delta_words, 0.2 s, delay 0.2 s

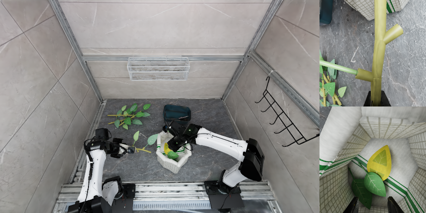R 83 760 341, -28 95 17, 73 9 68, 37. L -191 750 324, 49 79 38, -8 47 -88, 9. Camera 902, 1 76 65, 100 -1 0

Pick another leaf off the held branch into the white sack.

R left 21 up 52 away 6 tipnear 6 tipleft 21 open 1 L close 9
